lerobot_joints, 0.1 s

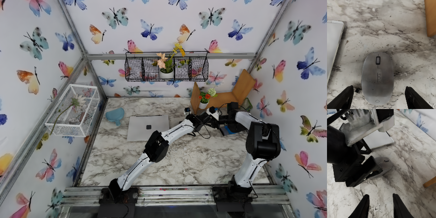R joints -8 110 74 -38 -58 -70, 405 -216 128, 27 83 -49, 95 -32 -2, 34. L joints -53 151 143 -63 -33 -58, 415 -98 74, 61 12 -79, 17 -98 -2, 75. Camera -119 65 884, 64 -1 -77, -1 -100 0
{"right_j1.pos": -8.0, "right_j2.pos": 109.8, "right_j3.pos": 74.3, "right_j4.pos": -38.4, "right_j5.pos": -58.4, "right_j6.pos": -69.7, "right_grip.pos": 37, "left_j1.pos": -52.5, "left_j2.pos": 151.3, "left_j3.pos": 142.7, "left_j4.pos": -62.8, "left_j5.pos": -32.9, "left_j6.pos": -57.8, "left_grip.pos": 81}

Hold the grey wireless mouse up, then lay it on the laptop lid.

{"right_j1.pos": -7.6, "right_j2.pos": 109.4, "right_j3.pos": 73.7, "right_j4.pos": -37.4, "right_j5.pos": -58.3, "right_j6.pos": -69.0, "right_grip.pos": 37, "left_j1.pos": -51.7, "left_j2.pos": 152.1, "left_j3.pos": 141.1, "left_j4.pos": -59.8, "left_j5.pos": -32.7, "left_j6.pos": -57.1, "left_grip.pos": 82}
